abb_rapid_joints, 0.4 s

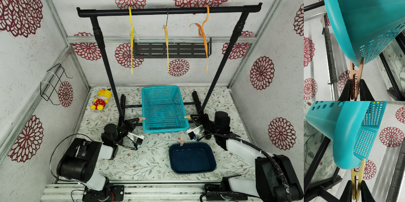R joints 8 76 31 18 -28 -115, 356 -178 159, 73 56 -38, 16 40 90, 14. L joints -11 90 17 66 30 109, 342 148 154, 74 -67 -10, 12 27 -96, 14. Camera -126 64 895, 64 0 -77, -1 -100 0
T_ROB_R: MoveAbsJ [8.4,75.7,31.0,17.5,-27.5,-114.9], vmax, fine, tool0;
T_ROB_R: g_MoveTo 14.4;
T_ROB_L: MoveAbsJ [-11.4,90.2,17.3,65.8,30.1,109.0], vmax, fine, tool0;
T_ROB_L: g_MoveTo 13.6;

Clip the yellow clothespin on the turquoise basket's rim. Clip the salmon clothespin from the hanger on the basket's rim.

T_ROB_R: MoveAbsJ [8.5,76.0,31.0,18.1,-28.1,-114.5], vmax, fine, tool0;
T_ROB_R: g_MoveTo 8.2;
T_ROB_L: MoveAbsJ [-11.4,90.3,17.3,65.7,30.7,108.9], vmax, fine, tool0;
T_ROB_L: g_MoveTo 8.3;
